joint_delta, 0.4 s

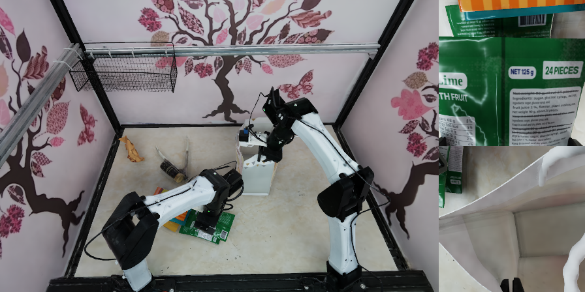R joints 24 121 132 -94 -19 -53, 357 -90 227, -2 35 -94, 97 -20 -10, 4. L joints -49 100 73 -67 -4 -116, 207 91 89, 3 10 -99, 92 -38 -1, 88. Camera -129 63 884, 64 -1 -76, -2 -100 0

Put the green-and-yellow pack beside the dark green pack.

R503507510494509496544 L504509447562501498495
